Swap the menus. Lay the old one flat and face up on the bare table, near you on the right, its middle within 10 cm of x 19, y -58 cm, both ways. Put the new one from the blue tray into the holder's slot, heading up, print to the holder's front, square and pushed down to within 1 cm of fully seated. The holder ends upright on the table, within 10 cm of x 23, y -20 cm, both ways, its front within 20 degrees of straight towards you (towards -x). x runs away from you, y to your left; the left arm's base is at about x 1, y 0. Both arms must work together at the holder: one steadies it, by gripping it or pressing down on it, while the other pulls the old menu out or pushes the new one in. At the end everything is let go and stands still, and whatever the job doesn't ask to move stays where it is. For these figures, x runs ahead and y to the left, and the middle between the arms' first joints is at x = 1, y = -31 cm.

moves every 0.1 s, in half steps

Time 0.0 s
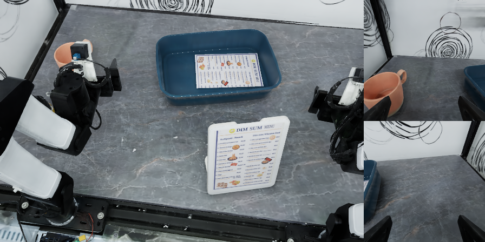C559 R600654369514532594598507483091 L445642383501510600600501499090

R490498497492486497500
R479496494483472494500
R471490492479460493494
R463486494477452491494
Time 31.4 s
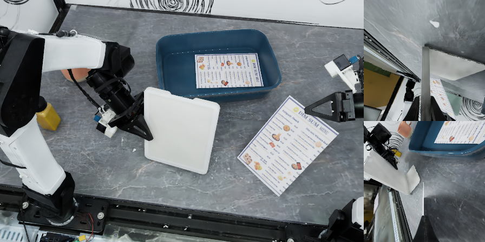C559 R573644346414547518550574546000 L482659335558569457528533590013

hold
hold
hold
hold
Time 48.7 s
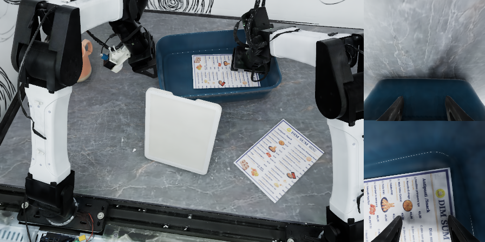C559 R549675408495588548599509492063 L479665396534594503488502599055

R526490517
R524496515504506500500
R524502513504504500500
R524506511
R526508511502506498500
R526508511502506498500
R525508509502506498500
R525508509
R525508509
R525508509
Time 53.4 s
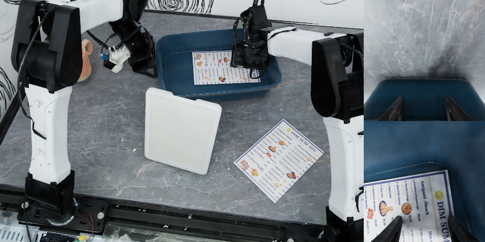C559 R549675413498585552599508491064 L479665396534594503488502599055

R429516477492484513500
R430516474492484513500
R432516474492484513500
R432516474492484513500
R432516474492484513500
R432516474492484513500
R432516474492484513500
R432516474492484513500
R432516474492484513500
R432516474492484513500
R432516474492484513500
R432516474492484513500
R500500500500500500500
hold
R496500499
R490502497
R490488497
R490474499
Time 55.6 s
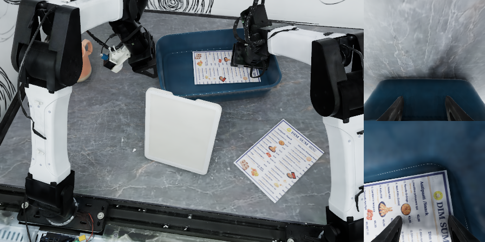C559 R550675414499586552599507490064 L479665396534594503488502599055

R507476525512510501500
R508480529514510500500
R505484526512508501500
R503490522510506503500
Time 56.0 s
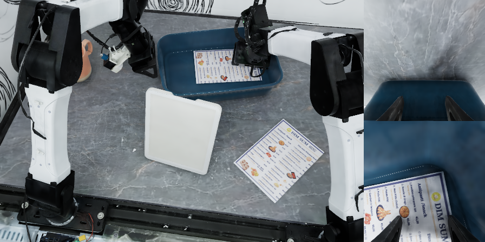C559 R551675415501584554599506488064 L479665396534594503488502599055

R498494516508504503500
R496494513508504503500
R495494509506504503500
R493494507504502503500
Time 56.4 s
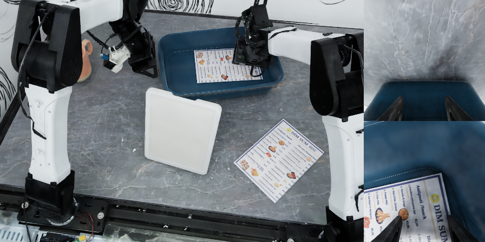C559 R552675417502583556599506487064 L479665396534594503488502599055

R493494505
R492494503
R492494503
R492494503
R492494503
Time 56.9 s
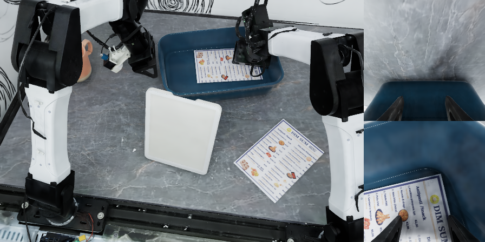C559 R552675417503583556599507486064 L479665396534594503488502599055

R492496501
R492496501
R492496501
R492496501
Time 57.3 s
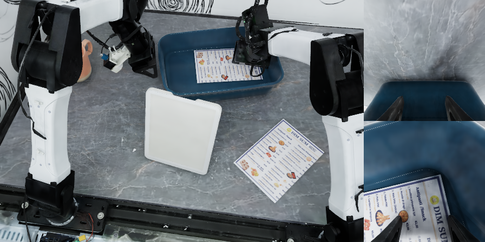C559 R552675417503582557599507485064 L479665396534594503488502599055

R492496501
R494496501
R494496501
R494496501
R496496500
R496496500
R498496500
R498496500
R500496502
R500496502
R498496500
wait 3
R500496502
R498480500
R498464500
R496450500
R496434500
R499430510514500498500
R502426520526500499500
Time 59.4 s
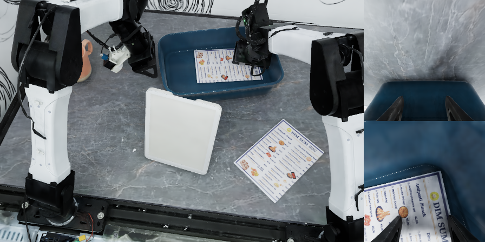C559 R552675416502584554599507486064 L479665396534594503488502599055

R501426524528500499500
R501424524526500499500
R499426526522500497500
R501426524520500498500
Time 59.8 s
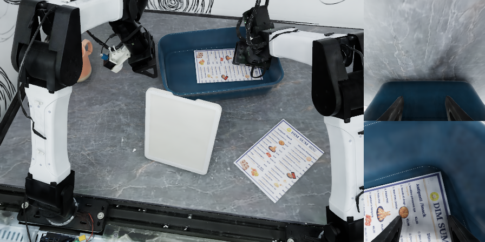C559 R552675416502582557599508486064 L479665396534594503488502599055

R501426522520500498500
R501426522520500498500
R500432520518500498500
R500452516514500498500
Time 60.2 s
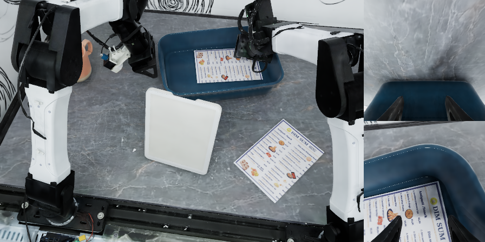C559 R552667418502578562599508486064 L479665396534594503488502599055

R499480508506500497500
hold
R498508498
R498508500
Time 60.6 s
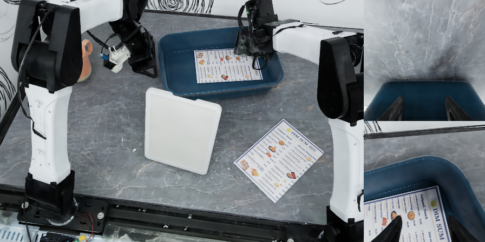C559 R552664419503576564599508487064 L479665396534594503488502599055

R500508500
R500508500
R500510498
R502512498
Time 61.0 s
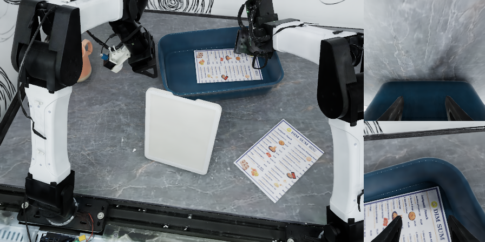C559 R552664419503576565599508487064 L479665396534594503488502599055

R502512498
R502512498
R500510500
R500510500
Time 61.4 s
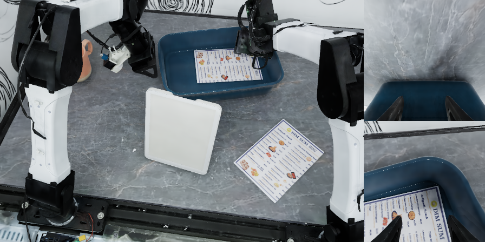C559 R552664419503577564599508487064 L479665396534594503488502599055

R506524499
R510536499
R510538501498502500500
R508542497
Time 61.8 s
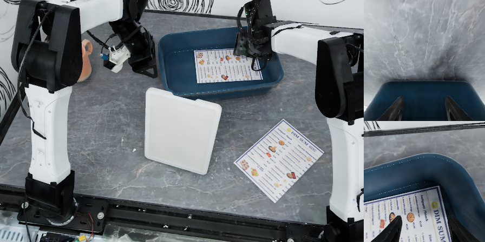C559 R552667420503577564599507487064 L479665396534594503488502599055

R510540497
R509536495
R510530497
R510528497
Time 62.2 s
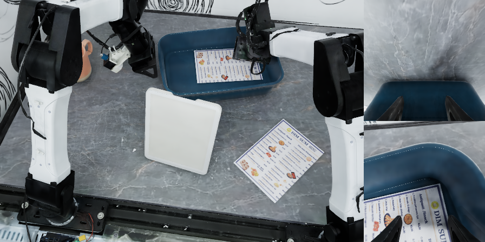C559 R552670419503577563599507487064 L479665396534594503488502599055

R510530497
R510532497
R509530495
R509524495
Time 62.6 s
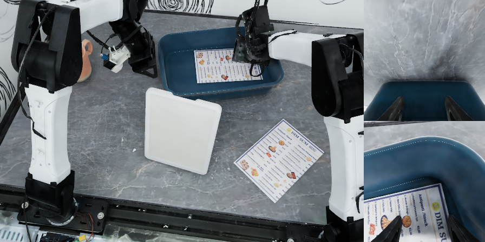C559 R552673419503577564599507487064 L479665396534594503488502599055

R509518495
R510514497
R509514495
R509516495
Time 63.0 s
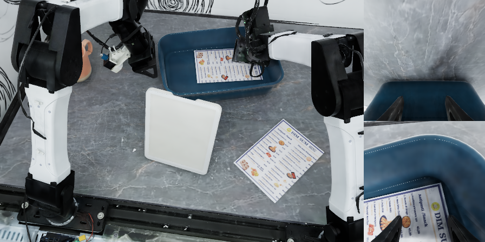C559 R552673420503577564599507487064 L479665396534594503488502599055

R507514495
R506508497
hold
hold
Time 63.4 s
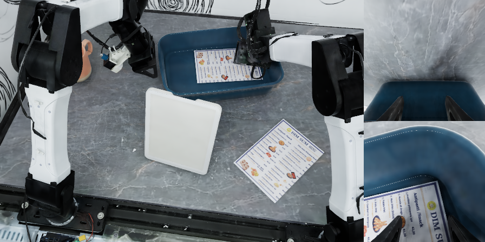C559 R553675419504577563599507486064 L479665396534594503488502599055

hold
hold
R502500500
R506500501
R506504501
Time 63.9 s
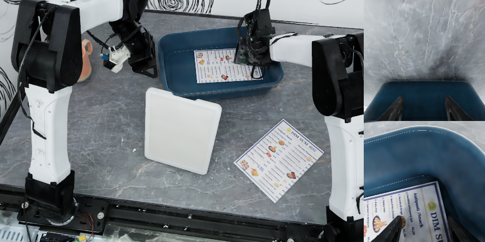C559 R553675419503577563599507486064 L479665396534594503488502599055

R506506501
R502506500
R502506500
R500506498
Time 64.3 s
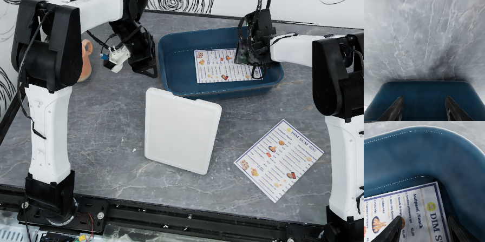C559 R553675419503577564599508487064 L479665396534594503488502599055

R498506498
R494504497
R487504496
R479504494500498500500
R475504493498496500500
R469504492
R461502491496492500500
R459502491496492502500
R457502491494490503500
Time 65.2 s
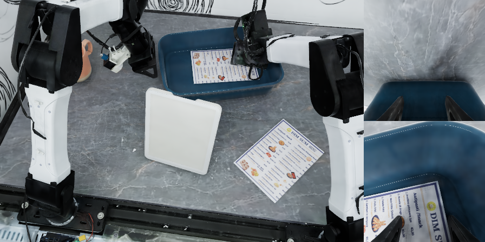C559 R550675419501577564599508489064 L479665396534594503488502599055

R467502492494494503500
R467502492494492503500
R467502492494492503500
R465502490494492503500
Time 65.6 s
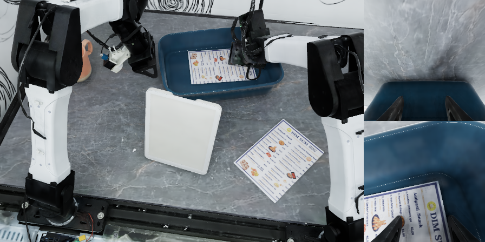C559 R549675419500577564599508490064 L479665396534594503488502599055

R461502491494492503500
R460502489494492503500
R463502490494492503500
R469502492494492503500
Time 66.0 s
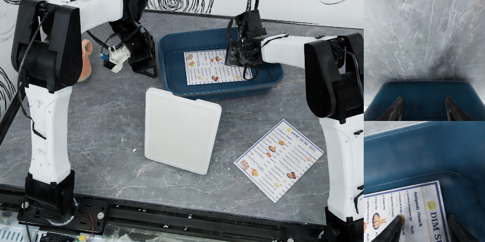C559 R545675418498578563599509493064 L479665396534594503488502599055

R475502493494494501500
R481502492494496501500
R481502492496496500500
R481502492496496500500
